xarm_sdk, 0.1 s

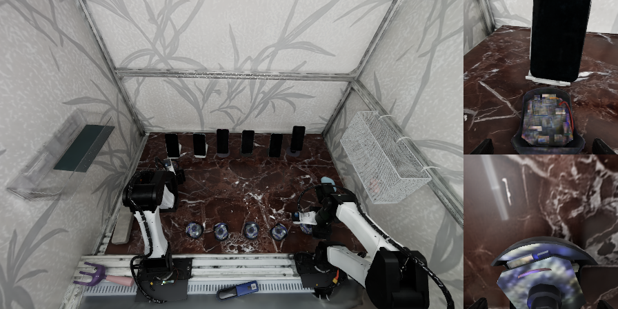R 129 -311 37, 0 -1 -100, 98 -21 0, 84. L 440 342 39, 93 21 -31, 22 -98 0, 80. Camera -122 76 854, 63 -5 -78, -4 -100 3
right.set_servo_cartesian([129.4, -311.0, 36.8, -180.0, 0.9, 78.1])
right.set_gripper_position(753)
left.set_servo_cartesian([440.2, 342.3, 39.0, -179.2, -71.9, 11.8])
left.set_gripper_position(718)

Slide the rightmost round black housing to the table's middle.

right.set_servo_cartesian([137.1, -310.5, 30.0, -181.9, 0.1, 79.6])
right.set_gripper_position(754)
left.set_servo_cartesian([428.5, 336.9, 47.8, -178.1, -71.9, 9.9])
left.set_gripper_position(725)
